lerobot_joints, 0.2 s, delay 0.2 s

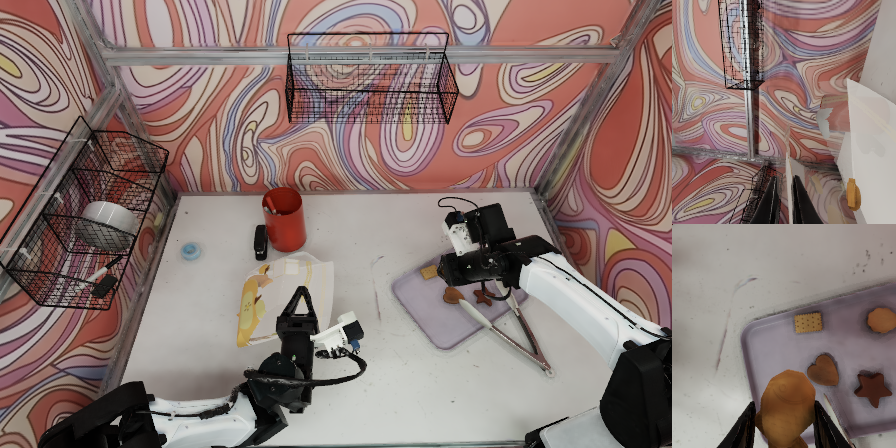R joints 17 88 68 -41 -5 4, 358 -179 157, 44 22 -87, 27 -96 -11, 41. L joints -59 70 13 69 -56 97, 261 134 239, 99 -4 11, 11 -5 -99, 11. Camera -109 71 890, 64 0 -77, -1 -100 -1
{"right_j1.pos": 17.3, "right_j2.pos": 87.5, "right_j3.pos": 68.1, "right_j4.pos": -41.2, "right_j5.pos": -4.5, "right_j6.pos": 3.8, "right_grip.pos": 44, "left_j1.pos": -59.3, "left_j2.pos": 69.8, "left_j3.pos": 13.2, "left_j4.pos": 68.6, "left_j5.pos": -56.5, "left_j6.pos": 97.4, "left_grip.pos": 12}

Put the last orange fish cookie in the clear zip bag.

{"right_j1.pos": 20.8, "right_j2.pos": 85.3, "right_j3.pos": 70.7, "right_j4.pos": -45.5, "right_j5.pos": -15.6, "right_j6.pos": -12.3, "right_grip.pos": 0, "left_j1.pos": -59.3, "left_j2.pos": 69.8, "left_j3.pos": 13.2, "left_j4.pos": 68.6, "left_j5.pos": -56.5, "left_j6.pos": 97.4, "left_grip.pos": 0}
